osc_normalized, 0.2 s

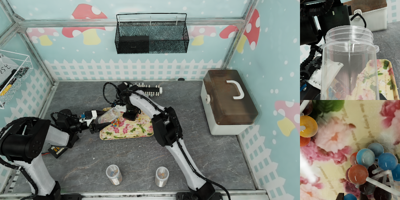R 417 6 31, 9 6 -99, 94 -34 6, 13. L 348 118 139, 32 -94 -5, -92 -30 -26, 54. Camera -123 -80 864, 63 -2 -78, -2 -100 1

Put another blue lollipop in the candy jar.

[-0.030, -0.057, 0.190, 0.019, -0.058, 0.098, 0.88, 0.000, 0.000, 0.000, 0.000, 0.000, 0.000, 0.71]
